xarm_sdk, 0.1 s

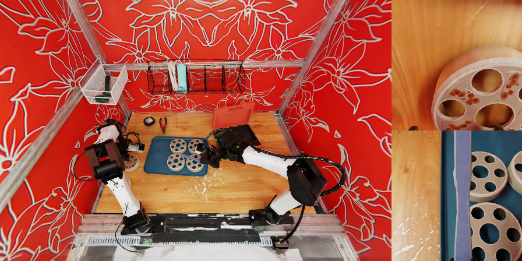R 255 7 133, 13 74 -66, 99 -17 0, 12. L 364 437 54, 0 1 -100, -100 -1 0, 59. Camera -143 45 865, 64 -2 -77, -5 -100 -2
right.set_servo_cartesian([255.4, 7.5, 132.8, -179.9, -48.9, 80.2])
right.set_gripper_position(113)
left.set_servo_cartesian([364.1, 437.0, 53.6, 179.8, 0.3, -89.4])
left.set_gripper_position(554)

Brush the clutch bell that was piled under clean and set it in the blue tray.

right.set_servo_cartesian([255.4, 7.5, 132.9, -180.0, -48.9, 80.3])
right.set_gripper_position(0)
left.set_servo_cartesian([364.4, 433.7, 40.8, 180.1, 0.2, -89.3])
left.set_gripper_position(558)
